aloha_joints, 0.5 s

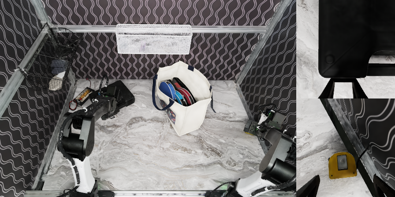R joints -35 91 48 -10 -3 -6, 327 -523 64, 52 -30 -80, -46 -89 2, 88. L joints -10 110 76 -36 -18 -41, 426 286 59, 36 26 -90, 57 -82 -1, 30. Camera -119 61 888, 62 -1 -78, 0 -100 1
[-0.177, 1.921, 1.319, -0.636, -0.318, -0.718, 0.32, -0.619, 1.591, 0.846, -0.177, -0.061, -0.113, 0.94]

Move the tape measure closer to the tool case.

[-0.331, 1.812, 0.858, 0.223, -0.785, -0.645, 0.22, -0.628, 1.741, 0.938, -0.169, -0.124, -0.186, 0.93]
